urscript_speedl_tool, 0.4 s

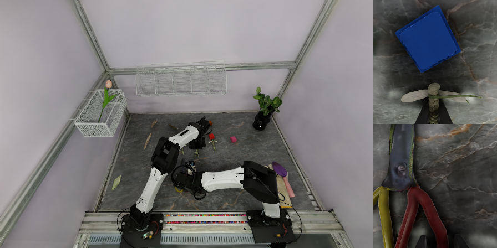R -3 861 317, -10 88 47, 99 8 8, 30. L 35 864 540, 0 99 15, 100 -1 8, 10. Camera 880, -3 75 66, 100 4 0

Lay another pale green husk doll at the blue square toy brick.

speedl(in_tool([0.000, 0.000, 0.000, 0.00, 0.00, 0.00]), a=5) # right
rq_move(175) # right
speedl(in_tool([-0.001, 0.002, -0.001, 0.00, 0.01, -0.01]), a=5) # left
rq_move(243) # left
